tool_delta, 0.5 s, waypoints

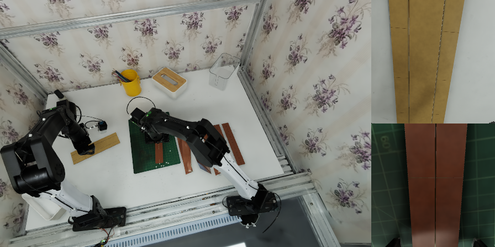R -141 860 410, -1 99 14, 100 0 10, 57. L -447 806 365, 0 100 -1, 56 0 -83, 87. Camera 877, -1 86 51, 100 1 0

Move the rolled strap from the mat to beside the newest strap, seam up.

R497503503499499500501 L507495504500500509501
